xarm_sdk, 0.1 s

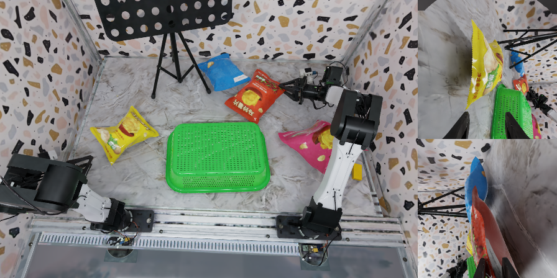R 533 -259 75, 41 87 -28, -7 -28 -96, 17. L 158 418 115, 87 -34 -36, 18 -46 87, 42. Camera -138 11 851, 48 2 -88, 4 -100 0
right.set_servo_cartesian([533.2, -258.8, 74.7, -106.3, -3.0, -24.2])
right.set_gripper_position(149)
left.set_servo_cartesian([158.3, 418.5, 115.0, 112.6, -19.7, 60.5])
left.set_gripper_position(379)

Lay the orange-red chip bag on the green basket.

right.set_servo_cartesian([543.6, -259.9, 102.3, -106.5, -6.4, -25.1])
right.set_gripper_position(57)
left.set_servo_cartesian([158.3, 418.5, 115.0, 112.6, -19.9, 60.5])
left.set_gripper_position(378)
